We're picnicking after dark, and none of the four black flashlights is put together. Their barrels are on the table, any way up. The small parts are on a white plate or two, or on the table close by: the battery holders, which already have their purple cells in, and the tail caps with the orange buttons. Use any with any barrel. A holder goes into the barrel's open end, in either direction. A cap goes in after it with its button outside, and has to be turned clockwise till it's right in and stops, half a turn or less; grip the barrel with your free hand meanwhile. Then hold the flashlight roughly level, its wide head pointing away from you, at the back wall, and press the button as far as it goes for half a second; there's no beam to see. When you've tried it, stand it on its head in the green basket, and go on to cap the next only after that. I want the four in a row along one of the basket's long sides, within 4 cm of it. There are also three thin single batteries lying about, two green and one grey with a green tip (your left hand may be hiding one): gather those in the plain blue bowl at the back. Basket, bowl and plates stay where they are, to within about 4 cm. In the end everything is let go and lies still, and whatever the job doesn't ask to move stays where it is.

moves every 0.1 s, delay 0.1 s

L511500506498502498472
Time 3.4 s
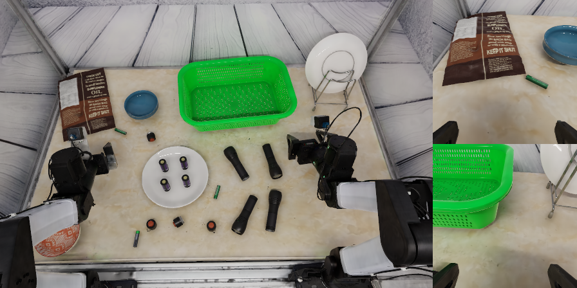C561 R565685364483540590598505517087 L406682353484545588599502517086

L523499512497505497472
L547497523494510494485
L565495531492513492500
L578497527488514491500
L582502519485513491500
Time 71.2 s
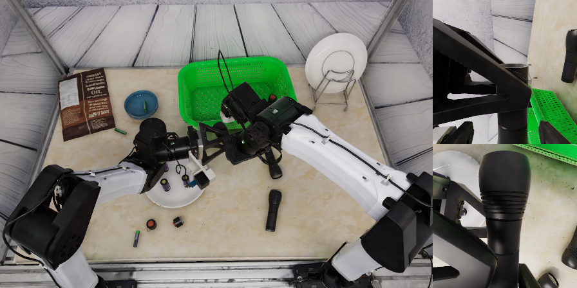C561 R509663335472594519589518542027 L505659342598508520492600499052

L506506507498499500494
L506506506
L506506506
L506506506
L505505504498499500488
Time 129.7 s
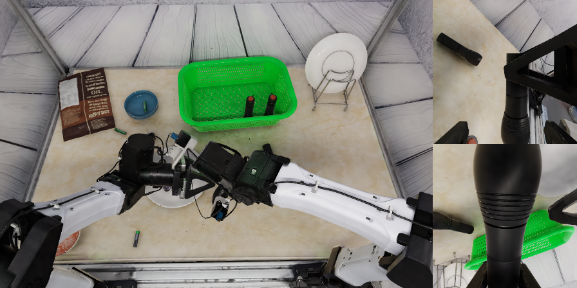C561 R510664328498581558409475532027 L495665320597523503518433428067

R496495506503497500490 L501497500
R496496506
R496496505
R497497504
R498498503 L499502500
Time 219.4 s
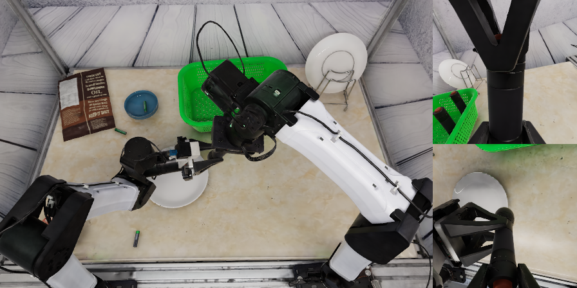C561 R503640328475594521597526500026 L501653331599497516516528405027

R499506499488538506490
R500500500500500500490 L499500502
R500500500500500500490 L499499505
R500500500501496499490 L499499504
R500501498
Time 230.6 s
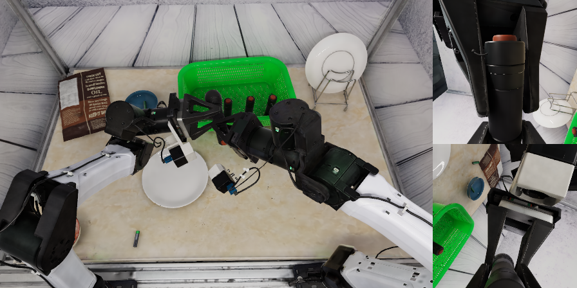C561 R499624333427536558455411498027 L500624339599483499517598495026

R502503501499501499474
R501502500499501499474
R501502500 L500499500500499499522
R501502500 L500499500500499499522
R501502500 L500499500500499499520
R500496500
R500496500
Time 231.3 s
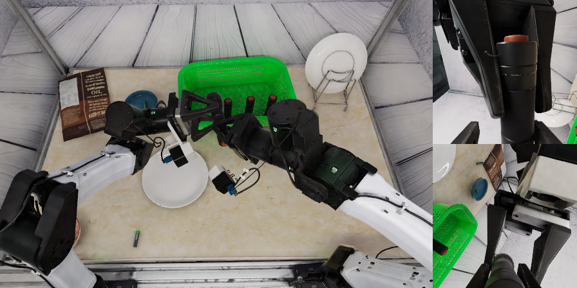C561 R499626333428538558453412500027 L500623339598482500518598496047

R500496500
R500496500
R500496500 L493500495503501500500
R500496500 L486499491507503500500
R500496500 L475503493505502500500
R501497500 L467507495502501501500
R502495511495506505490 L474507501488499501500
R503491522490513510490 L486506504474499502500
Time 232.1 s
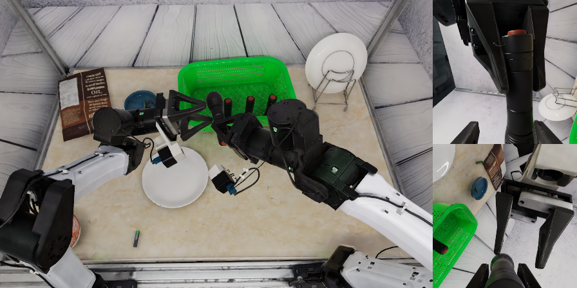C561 R499625334428538558454411501027 L493623340598480502520598499047

R505483544478526522490 L497506507454497501500
R508478562469538531490 L501507511438493500500
R507479571463546540490 L500521513426487500500
R504484570459550545490 L501539514418484501500
R498495562458551549490 L497563509414480503485
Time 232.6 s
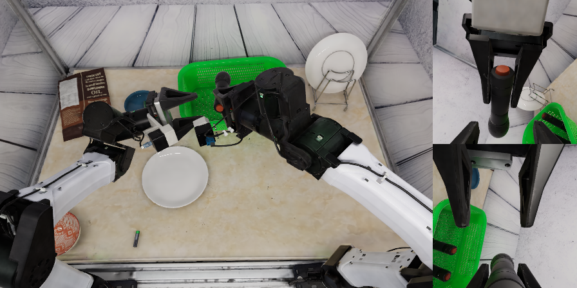C561 R499618355444539573496410544027 L490623343596487524524578443047

R493504557458553551490 L493579504412477505485
R489520549460555551490 L484593489413473509492
R485532544461558550490 L478599476415470511500
R484552537465561548490 L467603456419466516500
R486566533468564546490 L459604442422464519500
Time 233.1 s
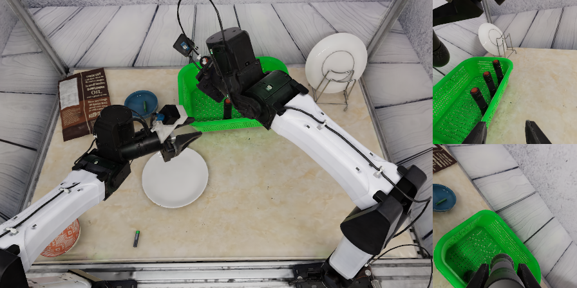C561 R491623377471550582575459552027 L485649341581534547549502413034

R497575526474559537490 L447598426428463524500
R507576521479554529490 L438590415433462527500
R515555511487538517490 L429575405440463532500
R515530505493525510490 L423561398445464535500
R513509501498514505490 L423545403455467535500
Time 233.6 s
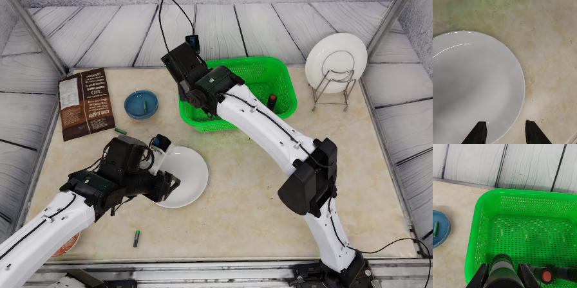C561 R487648384496565576600496509027 L467675319546582534584472454034

R509499502501509502490 L424535408462469535500
R507500503501505500490 L438530424470477529500
R507501502501504498490 L451527439476484523500
R506503502500503497490 L469520458483491515500
R506504502500502497490 L483511472488496508500
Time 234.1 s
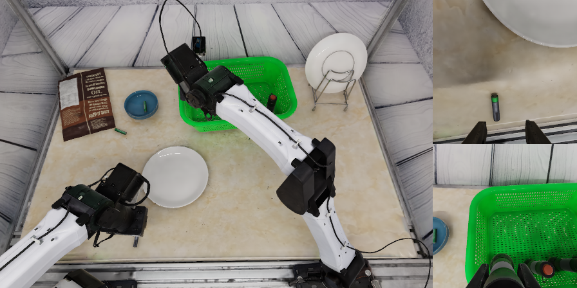C561 R489648384499565576600501501027 L445687295506599509599495491034

R505504502 L492504482492499504500
R503505501 L496503485494501502500
R502505501 L497503486494501502500
R501506501 L497503486494501501500
R501505501 L497502488495501501500
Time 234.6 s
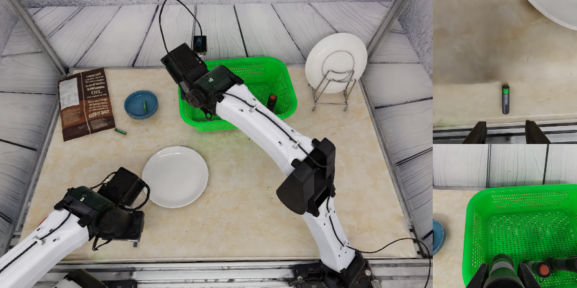C561 R490648385501564576600500499027 L442688292501600505600499494034

R500503500 L498502491496501500500
L500501494497501500500
L501500497
hold
hold
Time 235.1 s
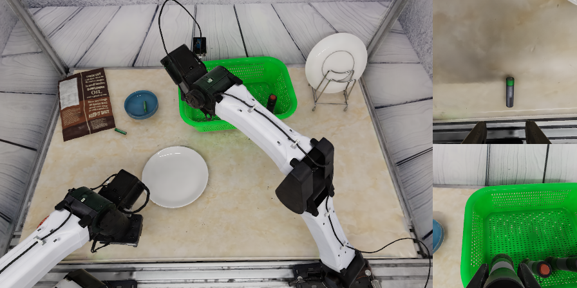C561 R490648385501565576600499499027 L441688289500600501600500494034

hold
hold
hold
R496513503497499502490 L507511510504500498500
R493527507494498503490 L512521519508500496500
R490539509495498506490 L509531514505500497500
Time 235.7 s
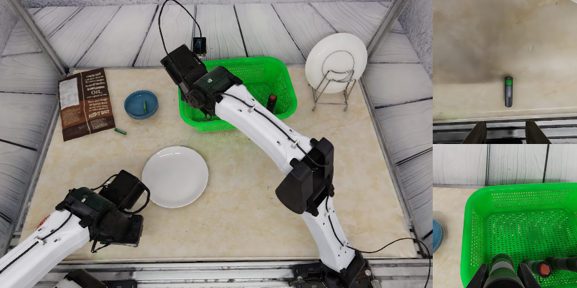C561 R489649385501565576600499499027 L442690289500600502600500493034

R488546510496499509490 L505534507502499499500
R495550503496500508490 L503526503
R499546497496500507490 L502519502501499499500
R500536497496500505490 L501511503
R499522499497501504490 L501507503500498500500
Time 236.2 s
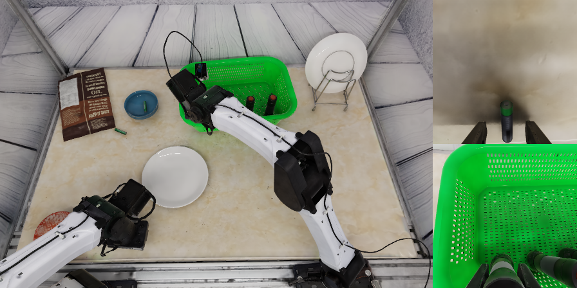C561 R491677383504575566600495500027 L442701289500600501600500492034

R496507503500501505490 L500505502500498500495
R496511502499501503490 L500503502500498500495
R497513501498500503490 L501501503501498499492
R497515501498500502490 L500501503501498499494
R497511501498500502518 L500501503501498500491
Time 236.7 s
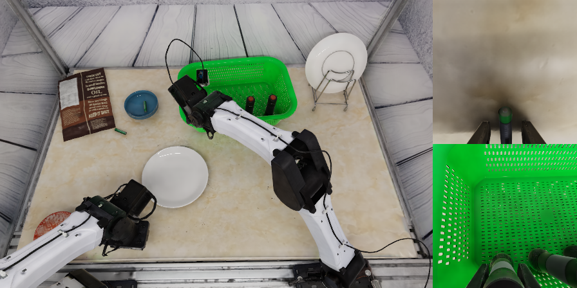C561 R491679383503575566600496500027 L443702289500600501600500492024

R498508501499500503518 L500501502501499500494
R498506501499501503516
R499506500
R500508498
R500508498
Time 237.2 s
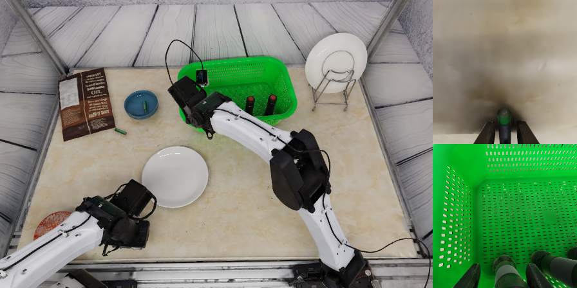C561 R490679384502575567600497499044 L443702289500600501600500492019

R500508498 L500501500500499500482
R500508498 L500501500500500500482
R500507498 L500501500500500500491
R501507498 L500501500500500500492
R501506499 L500501500500500500492
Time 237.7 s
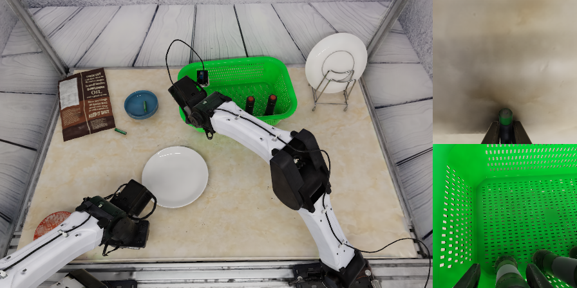C561 R490680384502575566600499499044 L442702289500600501600500493009

R505499492497499497500
R508491486496500495500
R509469477495500494500 L497491493497500501492
R509447469496500495500 L493481487494500503492
R505426468500500498500 L498460499498497501492
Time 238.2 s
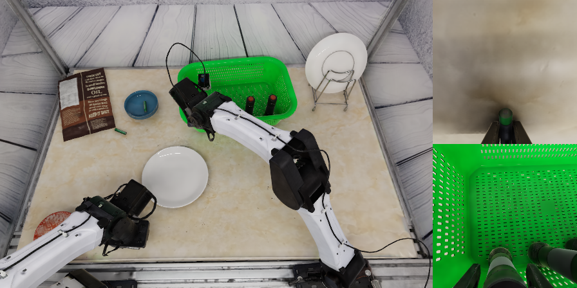C561 R492680381506579561600494498044 L442701288499600499600501493009

R499415465504499501500 L505440514504494498492
R496422471506499503500 L515435544511485494492
R496436479507500504500 L518442561512477492492
R501458487505501503500 L515456571510471492492
R505472491504501501500 L514464576508468492492
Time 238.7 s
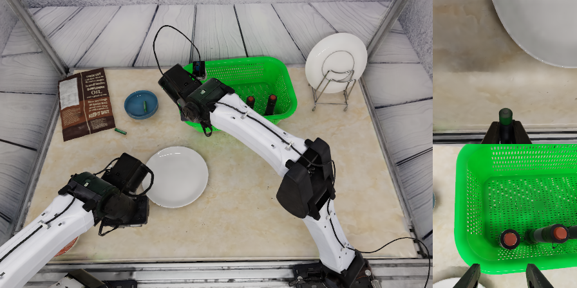C561 R489661373502578563600498499044 L448681306505599511599493512009

R505476493504501500500 L511467581509467491492
R504476493504500500500 L510467586511466490492
R504476493504500500500 L506470589512465489492
R504475493504500500500 L502473589512465489492
R504477494504500500500 L497476590512465488492
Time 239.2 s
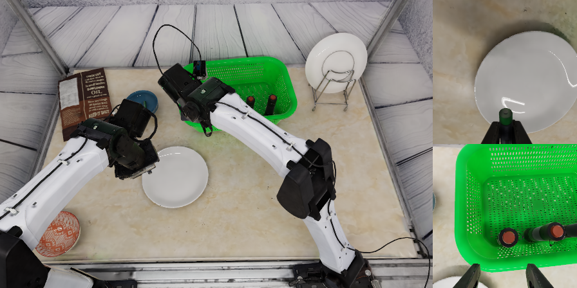C561 R490660373502578563600498499044 L451672339509597524584480550009

R502483496 L493478591512465487492
R501492498 L487481592513465486492
L483484591513465486492
R500504500 L477488589513465485492
R499504501 L473491589513464484492
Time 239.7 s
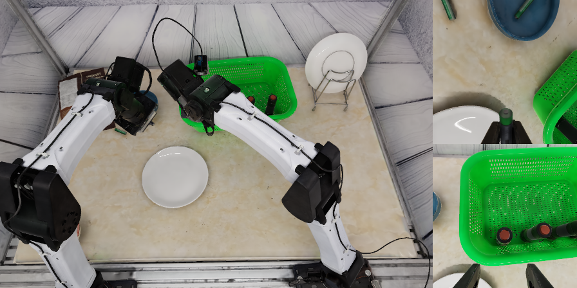C561 R490654372502575566600498498044 L446670375509591540550461577009

R499504501 L468494582514466484492
R499503501 L466496577514467484492
R499503501 L473495555511475487492
R499503501 L481492540510482490492
R499503501 L492489521507490494492
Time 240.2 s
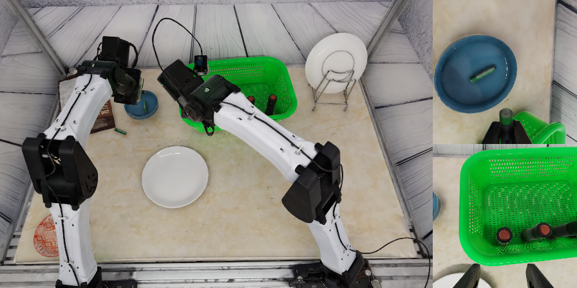C561 R490654372502575566600498498044 L434673401505585553511447584009

R499503501 L497487514506495497492
R499503501 L500487511505498499492
R499503501 L500489509504499500492
R499503501 L500492508503499500492
R499503501 L499493507503500500492
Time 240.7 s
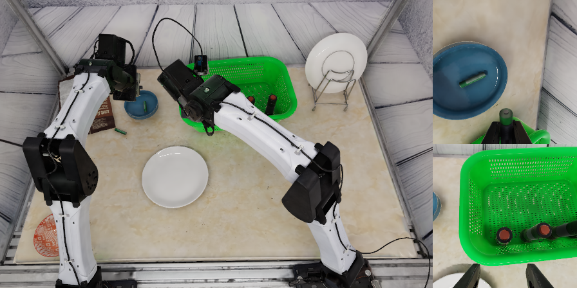C561 R490654372502575566600498498044 L433671403505583555506444583009

R499503501 L499494505
R499503500 L499496503
R499502500 L500497502
R499502500
R499502500
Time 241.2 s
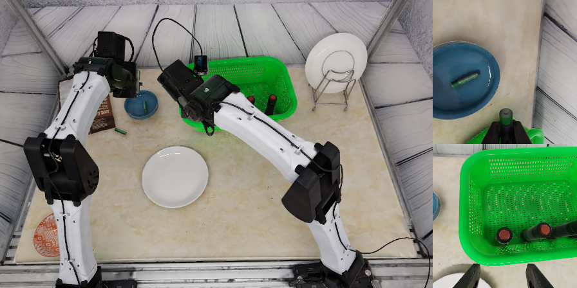C561 R490655372502575566600498498044 L433670404505582557506443582009

hold
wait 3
L499516500497500501492
L498532500494500501492
L497550499490500501492
L496563496488500501492
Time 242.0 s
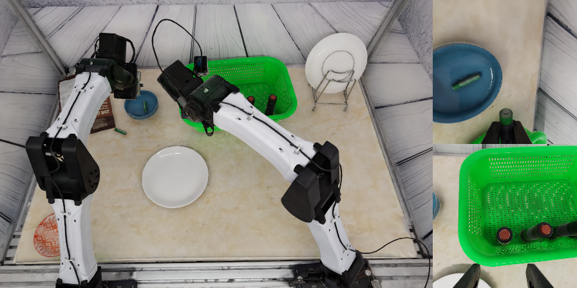C561 R490655372503576565600498498044 L433676404505584554506446584009

L496558494488500501492
L496547494490500501492
L496529496494500501492
L496517496496500500492
L497506498498500500514
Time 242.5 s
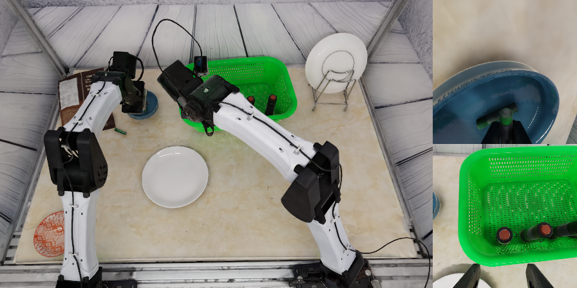C561 R490655372503576565600498498044 L433694403504590543506456590009

L497503498499500500513
L497503498499500500511
L497503498
L497503497
L497503497
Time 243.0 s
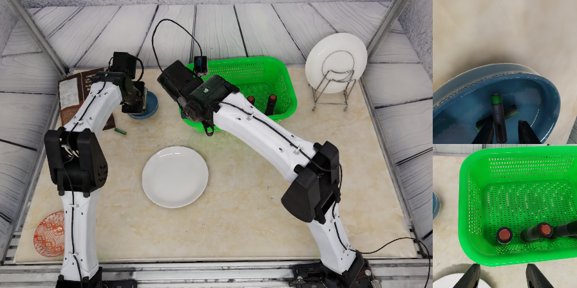C561 R490655372503576565600498498044 L433694403504590544506456590021

L498494498500500500500
L499484499502500500500
L500459500507500500500
L500435501511501500500
L493432491507504504500
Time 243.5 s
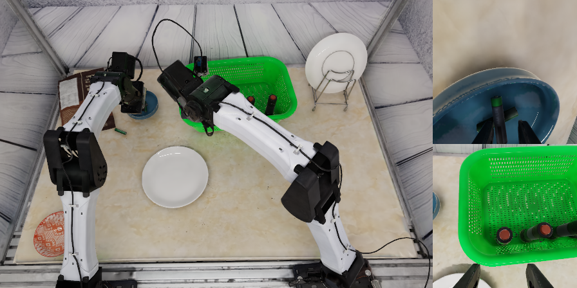C561 R490655372503576565600498498044 L432692403504589545506455589021

L486434482502506509500
L473464460485513517512
L462493441470518523512
L460513436465519523506
L462534437462519521500
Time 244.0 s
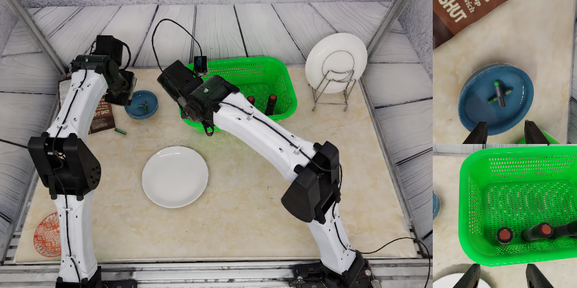C561 R490655372502576565600498498044 L424677395495593537526466590032

L474539446467514515500
L485529459475510510500
L493511474486506506500
L496501484492504504500
L497499489495502503500
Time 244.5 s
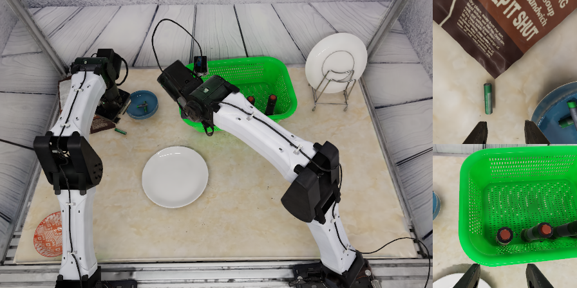C561 R490655372502576565600498499044 L417688383487598512540494592032

L498499490496501503500
L498499491496500503500
L498499492497500503500
L498498493497500502500
L499498496
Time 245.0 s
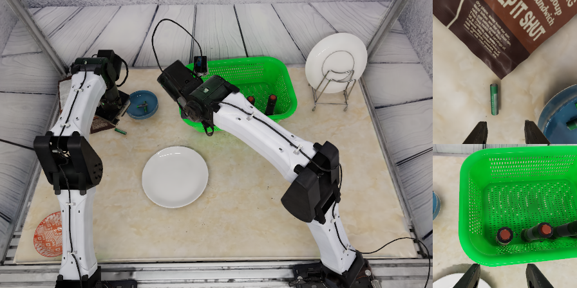C561 R490655372502576565600498499044 L416688381485598509540498591032

L499497497
L500497500
L500498502
L501499502
L501500502
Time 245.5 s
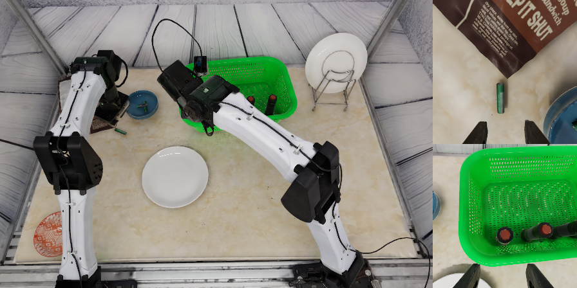C561 R490655372502576565600498499044 L416687380484598508540499592032

L500502501
L500503501
L500502501
L501502500
hold
hold
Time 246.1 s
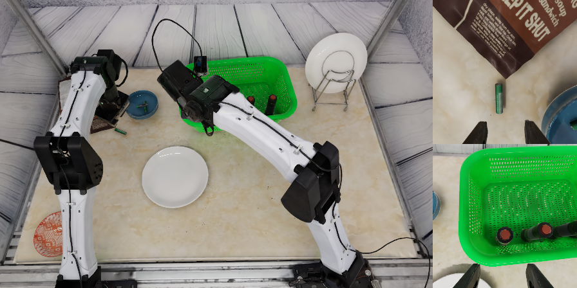C561 R490655372502576565600498499044 L416687381484598508540499592032

hold
L500507507504500500500
L500514514508500500500
L499524506506500500500
L498518500506500500500
L498503502507500500500
L500500500500500500500
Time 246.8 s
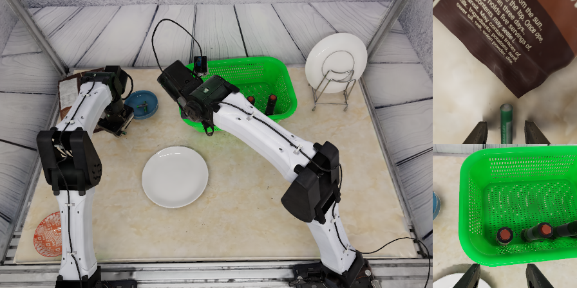C561 R490655372502576565600498499044 L416701379484599504540503591032

L500500500500500500500
hold
hold
L500500498
hold
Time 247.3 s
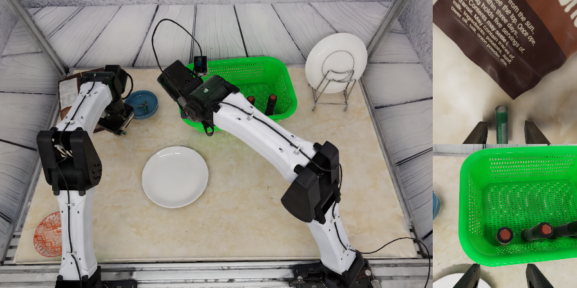C561 R490655372502576565600498499044 L416701379484599505540502591032

hold
hold
hold
L500500500500500500485
L500500500500500500485
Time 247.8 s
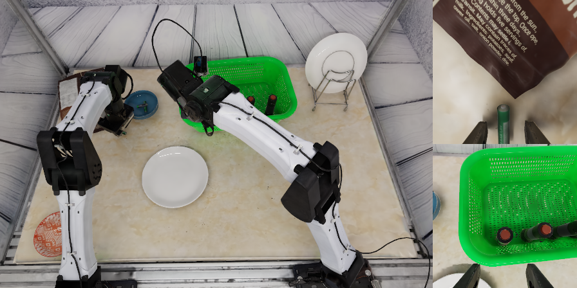C561 R490655372502576565600498499044 L416701379484599504540503591026

L500500500500500500492
hold
hold
hold
L500500500500500500482
L500500500500500500482
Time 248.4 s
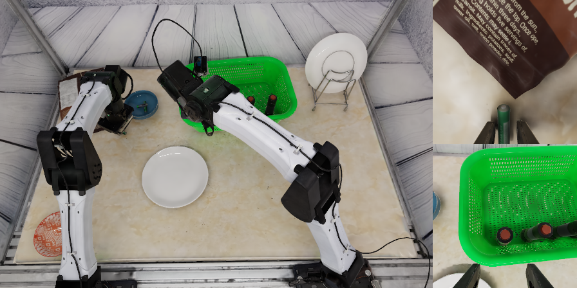C561 R490655372502576565600498499044 L416701379484599504540503591009

L500500500500500500492
L500500500500500500492
L500500500500500500492
L500491502502500500492
L500482504504500500492
L501460509510501500492
L502440513515501501492
L510423525523504502492
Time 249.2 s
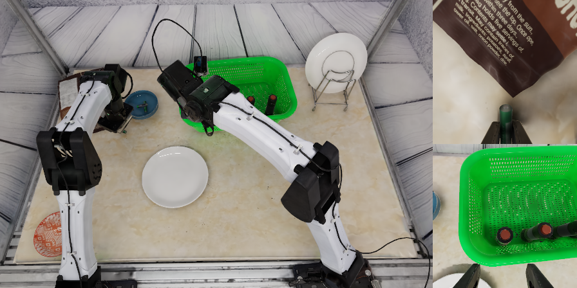C561 R490655372502576565600498499044 L416699379484599506541501591009

L518409537531506503492
L532416552536508501492
L542429561538509499492
L537447555533507497492
L526457544528505496492
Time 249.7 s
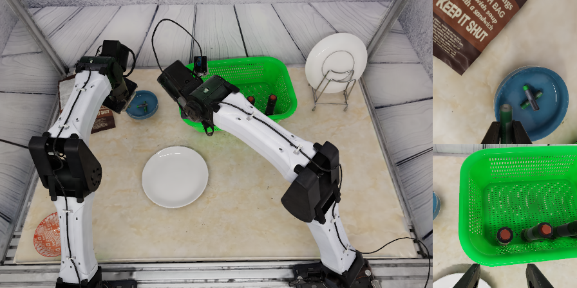C561 R490655372502576565600498499044 L426678392485592536548475584009

L513464530521502496492
L506469519515501497492
L504471511511501497492
L503472508510501497492
L503473507509501497492
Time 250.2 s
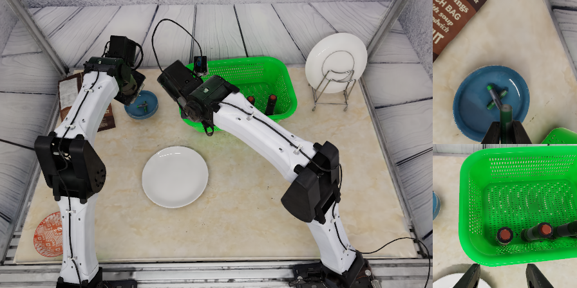C561 R490655372502576565600498499044 L431675400488587548550463579009

L503473506509501498492
L502475505508501498492
L501481503506500499492
L501491502
L500502501
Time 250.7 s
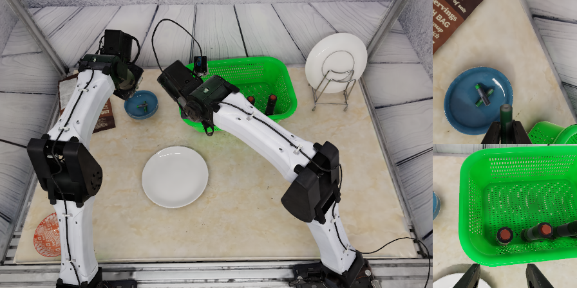C561 R490655372502576565600498499044 L431666402490582556549455574009

L500508499
L500508499
L500508499
L500506499
L500506500
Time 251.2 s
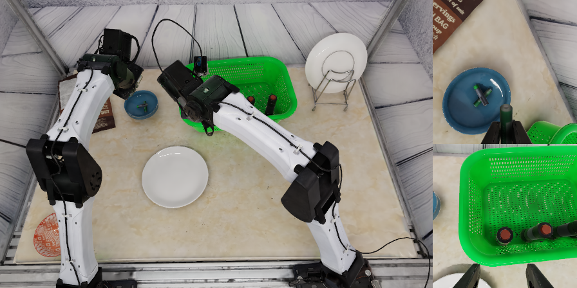C561 R490655372502576565600498499044 L431667402490582556549455574009

L500506500
L499505500
L500505500
L500505500
L500505500
L499505500
L499504500
L500503500
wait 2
L500497500
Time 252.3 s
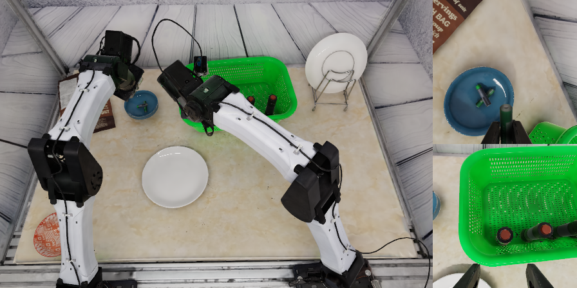C561 R490655372502576565600498499044 L431669402490583555549456575009

L500497500
L500512501497500500492
L499527502495500500492
L499542502492500501492
L499553499489500501492
L499548498491500501492
L499537498493500500492
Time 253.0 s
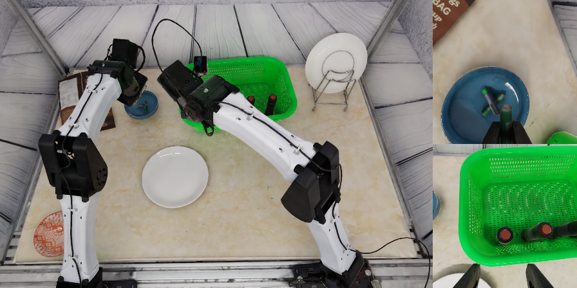C561 R490655372502576565600498499044 L431684402489588546550465579009

L499523498495500500492
L500519498496500500492
L499515498
L499510498
L500505499499500500514
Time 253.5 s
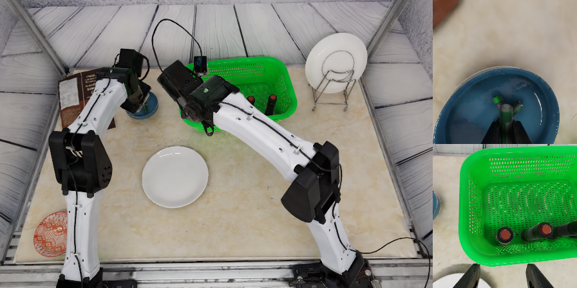C561 R490655372502576565600498499044 L431691401489590542550469581009

L500504499499500500513
L500504499499500500511
L500504499
L500504499
L500503499
